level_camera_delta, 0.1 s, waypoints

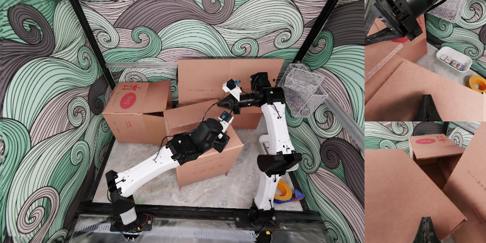R 165 518 531, -87 42 26, 28 -1 96, 0. L 163 537 378, 66 45 60, 68 -1 -74, 0. Camera 911, -2 77 64, 100 2 0

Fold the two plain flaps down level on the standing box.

R498512490498497495500 L502506503499500501500
